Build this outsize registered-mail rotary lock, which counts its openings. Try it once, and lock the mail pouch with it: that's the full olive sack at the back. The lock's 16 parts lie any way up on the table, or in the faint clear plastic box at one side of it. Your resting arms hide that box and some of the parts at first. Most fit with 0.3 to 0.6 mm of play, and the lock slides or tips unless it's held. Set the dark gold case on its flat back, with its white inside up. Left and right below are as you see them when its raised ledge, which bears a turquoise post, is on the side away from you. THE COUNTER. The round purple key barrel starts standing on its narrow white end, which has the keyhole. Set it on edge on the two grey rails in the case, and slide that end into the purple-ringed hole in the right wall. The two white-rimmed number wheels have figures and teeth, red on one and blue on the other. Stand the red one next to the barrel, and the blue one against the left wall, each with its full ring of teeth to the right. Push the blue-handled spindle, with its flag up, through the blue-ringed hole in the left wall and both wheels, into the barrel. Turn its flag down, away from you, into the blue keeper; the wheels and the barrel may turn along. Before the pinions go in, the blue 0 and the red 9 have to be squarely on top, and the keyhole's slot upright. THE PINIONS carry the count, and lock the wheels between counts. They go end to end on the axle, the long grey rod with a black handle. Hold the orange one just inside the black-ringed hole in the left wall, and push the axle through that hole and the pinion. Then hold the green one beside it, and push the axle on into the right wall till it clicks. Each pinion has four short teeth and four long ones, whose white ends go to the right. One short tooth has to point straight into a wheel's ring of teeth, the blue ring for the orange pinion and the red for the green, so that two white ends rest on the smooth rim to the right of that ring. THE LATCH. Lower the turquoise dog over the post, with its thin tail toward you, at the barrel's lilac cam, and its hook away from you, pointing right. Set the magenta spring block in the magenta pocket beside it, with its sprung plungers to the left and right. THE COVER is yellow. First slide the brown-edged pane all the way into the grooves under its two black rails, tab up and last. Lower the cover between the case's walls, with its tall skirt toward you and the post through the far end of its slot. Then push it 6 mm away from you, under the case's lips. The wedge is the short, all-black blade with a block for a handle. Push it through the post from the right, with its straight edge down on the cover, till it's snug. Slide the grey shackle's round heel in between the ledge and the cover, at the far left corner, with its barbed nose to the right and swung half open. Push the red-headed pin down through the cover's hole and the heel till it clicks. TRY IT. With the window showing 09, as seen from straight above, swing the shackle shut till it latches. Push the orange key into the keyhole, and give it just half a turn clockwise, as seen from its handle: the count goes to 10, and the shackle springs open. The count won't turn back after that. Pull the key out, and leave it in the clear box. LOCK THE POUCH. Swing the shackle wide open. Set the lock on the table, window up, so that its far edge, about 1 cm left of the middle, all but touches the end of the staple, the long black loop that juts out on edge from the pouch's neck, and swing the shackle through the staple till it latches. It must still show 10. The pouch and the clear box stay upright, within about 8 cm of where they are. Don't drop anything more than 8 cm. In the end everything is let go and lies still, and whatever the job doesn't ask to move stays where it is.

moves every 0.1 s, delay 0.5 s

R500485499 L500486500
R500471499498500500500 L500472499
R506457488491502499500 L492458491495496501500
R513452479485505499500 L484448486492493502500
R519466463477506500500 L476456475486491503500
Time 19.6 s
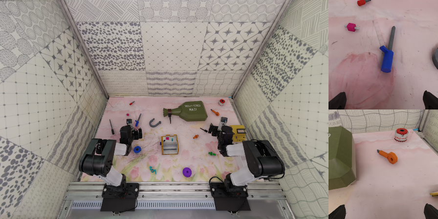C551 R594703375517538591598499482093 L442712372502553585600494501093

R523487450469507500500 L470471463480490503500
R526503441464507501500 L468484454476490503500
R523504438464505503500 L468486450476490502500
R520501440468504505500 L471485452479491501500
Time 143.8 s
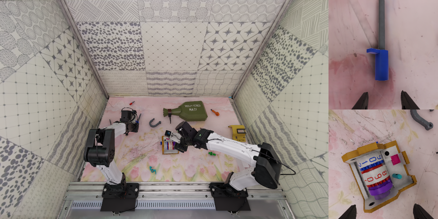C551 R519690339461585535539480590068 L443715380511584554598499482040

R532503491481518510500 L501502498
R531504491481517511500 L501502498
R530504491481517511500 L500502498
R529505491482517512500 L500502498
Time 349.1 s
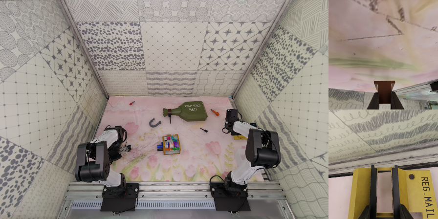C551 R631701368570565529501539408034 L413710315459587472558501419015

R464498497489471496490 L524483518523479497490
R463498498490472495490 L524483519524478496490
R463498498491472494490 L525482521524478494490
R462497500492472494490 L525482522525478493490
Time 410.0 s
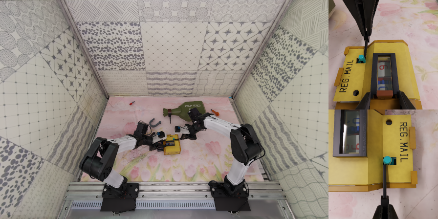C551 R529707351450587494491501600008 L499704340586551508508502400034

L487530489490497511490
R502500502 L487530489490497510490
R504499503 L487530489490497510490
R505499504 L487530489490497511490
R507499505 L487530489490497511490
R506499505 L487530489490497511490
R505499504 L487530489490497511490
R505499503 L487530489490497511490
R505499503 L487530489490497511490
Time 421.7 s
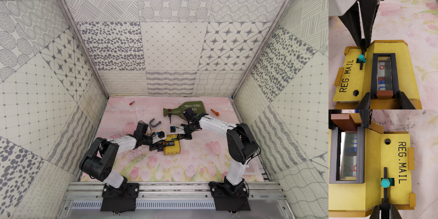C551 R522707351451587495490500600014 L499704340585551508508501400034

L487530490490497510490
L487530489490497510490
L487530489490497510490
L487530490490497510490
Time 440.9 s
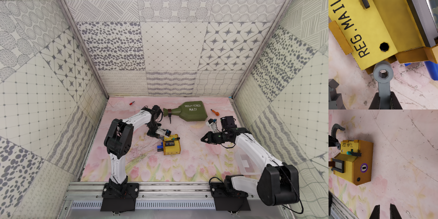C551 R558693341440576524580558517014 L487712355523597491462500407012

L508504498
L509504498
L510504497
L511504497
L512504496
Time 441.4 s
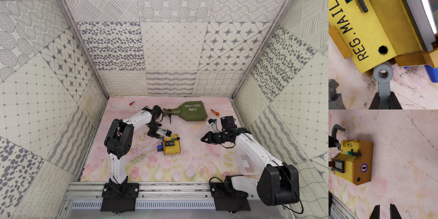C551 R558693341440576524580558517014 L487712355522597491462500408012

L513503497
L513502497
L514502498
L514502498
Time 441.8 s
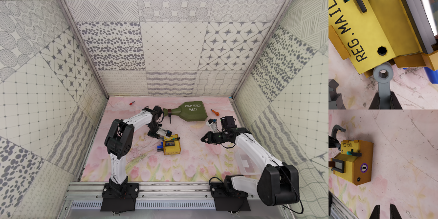C551 R558693341440576524580558517014 L488712354521597491462499407012

L514502497
L515502497
L515502496
L515501496499500497490
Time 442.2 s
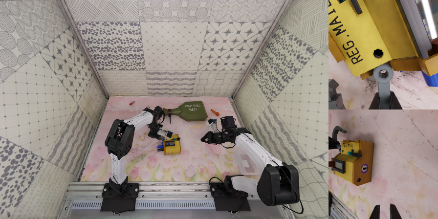C551 R558693341440576524580558517014 L488712354520598491462499407012

L513501496499500497490
L510501496498500497490
L509501496498500497490
L508501496498500497490
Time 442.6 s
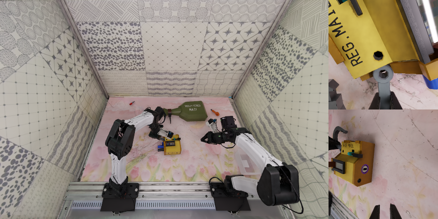C551 R558693341440576524580558517014 L490713353519598492462500407012

L508501496498500497490
L508501496498500498490
L508501496498500498490
L506501496498500498490
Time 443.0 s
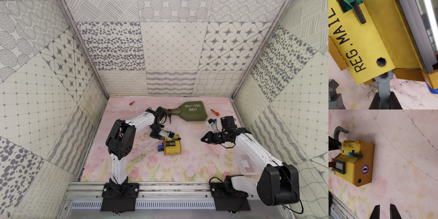C551 R558693341440576524580558517014 L491713354520598493462501407012

L504501496498500498490
hold
hold
hold
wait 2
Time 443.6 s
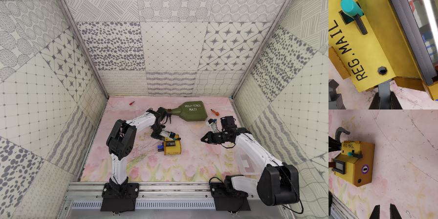C551 R558693341440576524580558517014 L493713353522597492462501408012

hold
hold
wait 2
L501500498499501500490
L504499496498502499490
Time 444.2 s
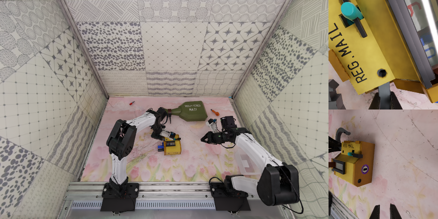C551 R558693341440576524580558517014 L493713353522597491462500407012

L506499495497503499490
L508498493497504498490
L510498491496505498490
L511497490496506498490
L510497491496505498490
L509497491497505499490
L506497494498504499490
L504498497499504500490
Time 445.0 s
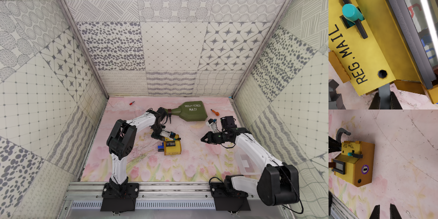C551 R558693341440576524580558517014 L494713352524597490462500407012

L502498499500503501490
L500498501500503502490
L498499503501502502490
L498499504502502503490
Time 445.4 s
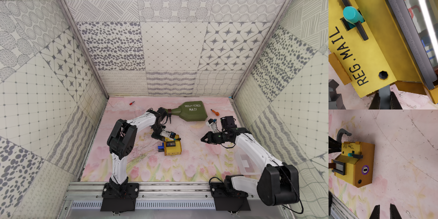C551 R558693341440576524580558517014 L494713352524596489461499408012

L498499504502502502490
L498499504502502502490
L498499504502502502490
L498499504502502502490
L498499504502502502490
L498499504502502502490
L498499504501501502490
L498499503
L498499503
L498499503
L498499503
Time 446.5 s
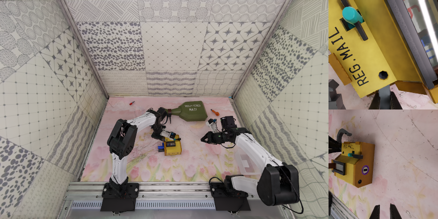C551 R558693341440576524580558517014 L494713352524597489460499408012

L498499503
L499499503
L500499503
L500499503
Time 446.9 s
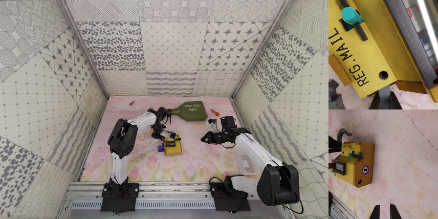C551 R558693341440576524580558517014 L494713352523597488460498409012

L500499502
L501500502
L501500502
L501500502
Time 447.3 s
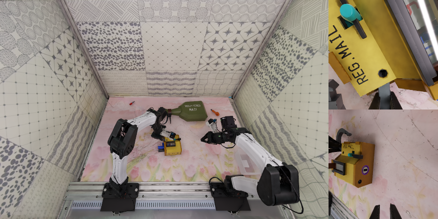C551 R558693341440576524580558517014 L494713352522597488460498409012

hold
L501500502
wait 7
L502500498
L504500495499501499490
L505499493
L507499492498501498490
L508499491498501498490
L507499489497501497490
L509498488497501497490
L511498486497501496490
L510498486497501496490
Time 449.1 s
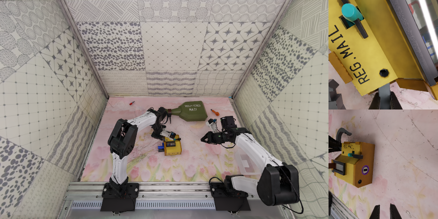C551 R558693341440576524580558517014 L494713352522597489459499409012

L510498487497501496490
L507499489497501497490
L505499491498500498490
L503499493
L501499496500500499490
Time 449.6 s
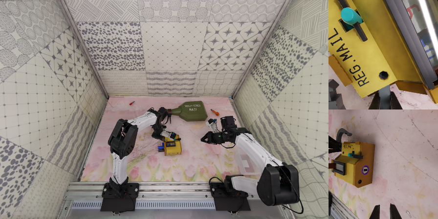C551 R558693341440576524580558517014 L495713352521597489459499409012

L500500498501499500490
L499500499
L499500498
L498500497
L498500497
L498500497
L499500497
L499500497
L498500497
L498500497
L499500498
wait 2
L500500499500500500516
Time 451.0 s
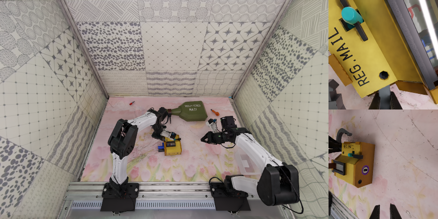C551 R558693341440576524580558517014 L494713352522597490460499408012

L499500499500500500516
L499500499500500500513
L499499498
L499498498
L499498498
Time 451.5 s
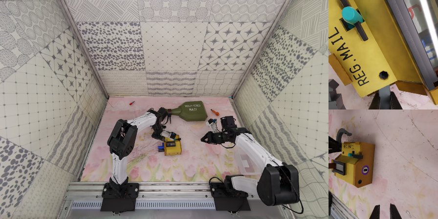C551 R558693341440576524580558517014 L494713352522597490461500408013

L499499498
L499499498
L499500498
L499500498
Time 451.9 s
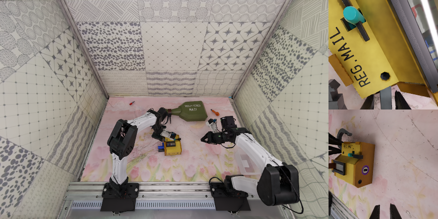C551 R558693341440576524580558517014 L495713352522597491461500408026

hold
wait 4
L499495501
L498490502
L494476505501499499500
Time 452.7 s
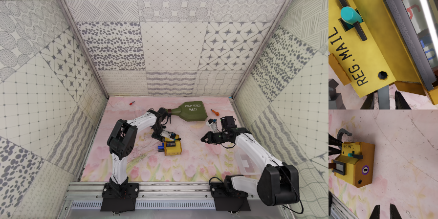C551 R558693341440576524580558517014 L494713352522597490461500408026

L492463508502497498500
L487462516503491494500
L480468522502484491500
L474481528501480489500
L474490531500480488500
L483495526500485489500
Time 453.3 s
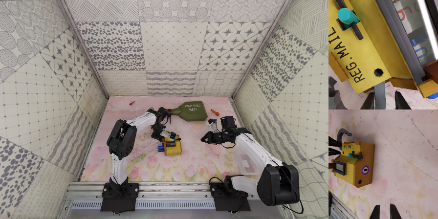C551 R558693341440576524580558517014 L494709351522597490461499408026

L484497528501486488500
L483497531502486487500
L482498533502486487500
L478500537503486488500
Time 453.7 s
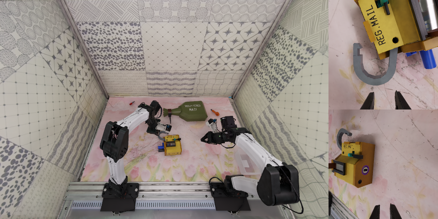C551 R558693341440576524580558517014 L486701358528596497475504403026

L479502539503486487500
L479503541503486487500
L478506544503486487500
L478507545503487487500
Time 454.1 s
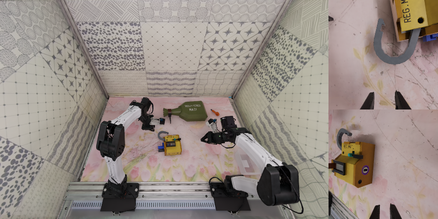C551 R558693341440576524580558517014 L477699367537593504494507400026

L477507545503487487500
L486505534503491490500
L485506534503491490500
L483506536503491489500
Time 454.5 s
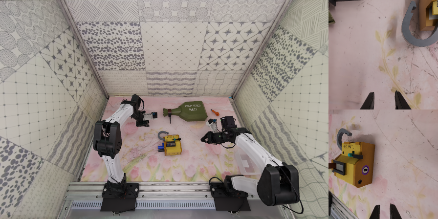C551 R558693341440576524580558517014 L468699374542590511508508401026

L477508543504489487500
L481508534503491490500
L480508533503491490500
L481507536504491489500
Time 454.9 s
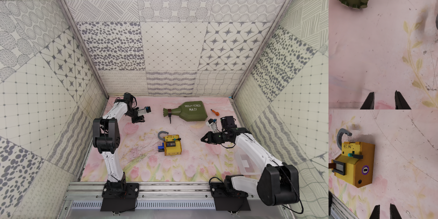C551 R558693341440576524580558517014 L459700385547586519523509403026

L476508543505490488500
L481510534503492490500
L479510533503492490500
L479510535504491489500
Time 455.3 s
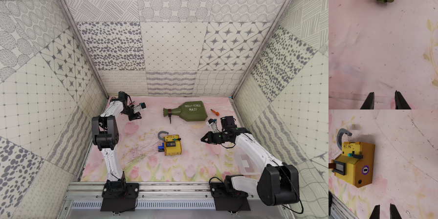C551 R558693341440576524580558517014 L452701393550583526534509407026

L474510541505490488500
L469513543505488488500
L467514543506488488500
L469514543506489487500
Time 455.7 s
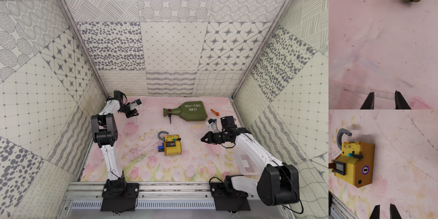C551 R558693341440576524580558517014 L445702402552579533544508410026

L471514543507489487500
L471515542507489487500
L473515538506490488500
L478513532506492490500
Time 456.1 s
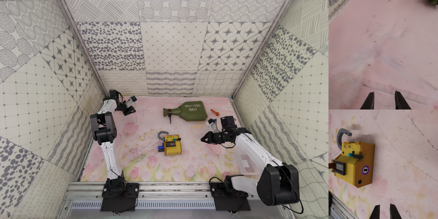C551 R558693341440576524580558517014 L436704412554573542555507417026

L482514527506493490500
L486515522506494491500
L487515521506495492500
L487515519506495493500
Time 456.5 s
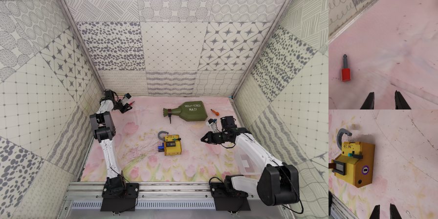C551 R558693341440576524580558517014 L427708423554567551565505424026

L488514517506496494500
L489513516506497494500
L490514514505497495500
L490517513505497495500
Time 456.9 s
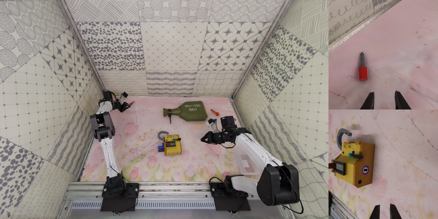C551 R558693341440576524580558517014 L423710428554562557571502430026

L489516513505497495500
L490515511504498496500
L492516507503499496500
L494515506503500497500
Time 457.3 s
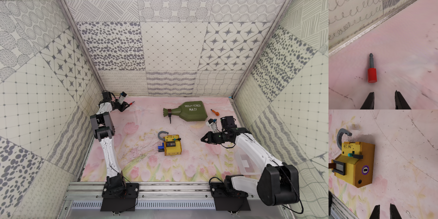C551 R558693341440576524580558517014 L421711431554558561574502433026

L495512506503501497500
L495512505503501498500
L495513505503501498500
L495511504
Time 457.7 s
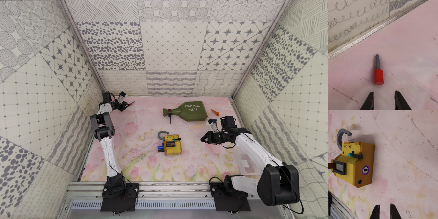C551 R558693341440576524580558517014 L420713433553557563576501435026

L496504503
L498498503
L500494503
L501495502
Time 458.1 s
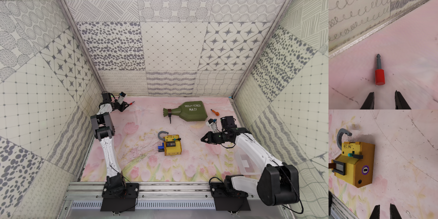C551 R558693341440576524580558517014 L420714433554555564576500435026

hold
hold
hold
L505501501498498501500
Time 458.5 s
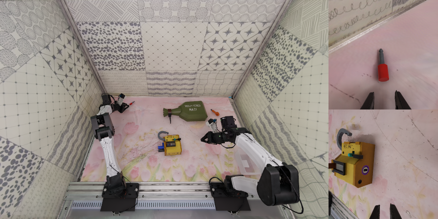C551 R558693341440576524580558517014 L418716434555553565576501435026

L508502503498496501500
L508503504497493502500
L508505505496491503500
L507502503497492503500
L503495503499494503500
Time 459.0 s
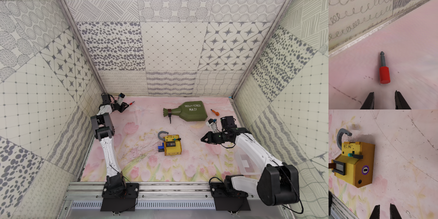C551 R558693341440576524580558517014 L418716434555553565576501435026

L500494505500496503500
L500493508501497503500
L500493508502497503500
L502496509502497503500
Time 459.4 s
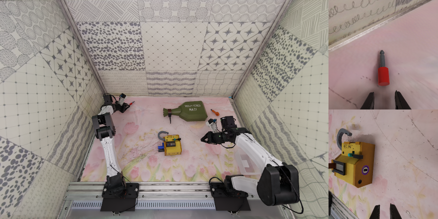C551 R558693341440576524580558517014 L421719435552555565579498439026

L504502508500498503500
L505504509500498503500
L504506508500498503500
L503511505498498502500
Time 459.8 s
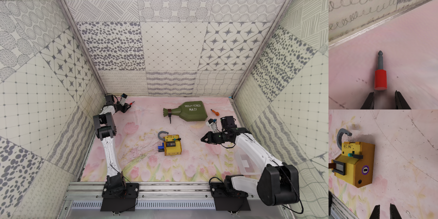C551 R558693341440576524580558517014 L421719436550555566580499440026

L502514504498498502500
L501512504498498502500
L501510502498498502500
L500507502498498502500
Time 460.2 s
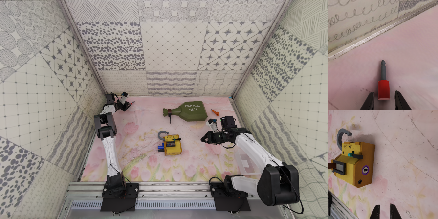C551 R558693341440576524580558517014 L423717439550554568580501441026

L500507502498498502500
L500507502498498502500
L501509501498498502500
L501509499498499502500
